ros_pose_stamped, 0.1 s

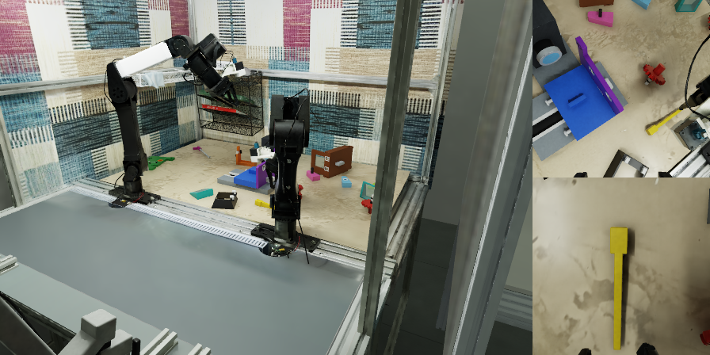R 149 -196 100, 3 26 -96, 100 -4 2, 32. L 199 -6 338, 43 -47 -77, -59 -79 16, 39. Camera -864 -705 576, 82 44 -37, 47 -88 0
right_pose: {position: {x: 0.1486, y: -0.1964, z: 0.1000}, orientation: {x: -0.716, y: -0.686, z: -0.102, w: 0.086}}
right_gripper: {position: 0.0316}
left_pose: {position: {x: 0.1987, y: -0.0059, z: 0.3376}, orientation: {x: 0.901, y: -0.268, z: 0.293, w: 0.176}}
left_gripper: {position: 0.0388}

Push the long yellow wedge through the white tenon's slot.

right_pose: {position: {x: 0.1468, y: -0.1974, z: 0.0977}, orientation: {x: -0.719, y: -0.682, z: -0.098, w: 0.088}}
left_pose: {position: {x: 0.1987, y: -0.0059, z: 0.3377}, orientation: {x: 0.901, y: -0.268, z: 0.293, w: 0.176}}
left_gripper: {position: 0.0394}
